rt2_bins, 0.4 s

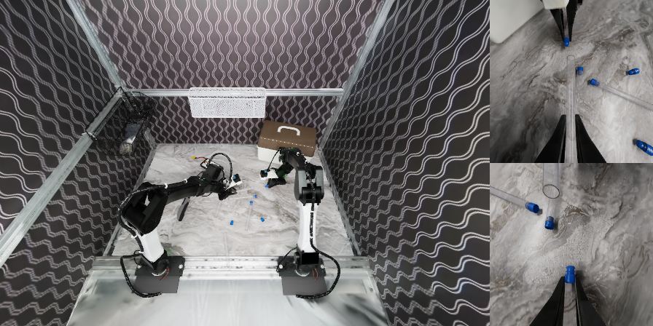R 402 -200 32, -17 50 -85, 97 24 -6, 14. L 334 -3 73, 20 -68 -70, -96 -27 -1, 13. Camera -135 -57 891, 63 0 -78, 0 -100 0

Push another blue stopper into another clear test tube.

0 128 135 117 134 129 116 255 162 112 115 129 127 112 255
